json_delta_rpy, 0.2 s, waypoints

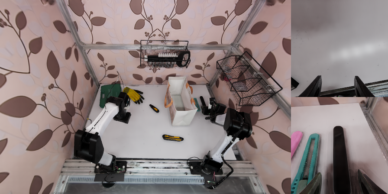R 456 -437 24, 85 0 -52, -1 -100 -1, 56. L 263 232 140, 8 -3 -100, -28 -96 0, 54. Camera -127 76 891, 62 1 -78, 1 -100 -1

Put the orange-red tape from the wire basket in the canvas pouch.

{"right": {"position": {"x": 11.4, "y": 21.3, "z": 65.3}, "rotation": {"roll": -2.8, "pitch": -5.2, "yaw": -3.9}}}
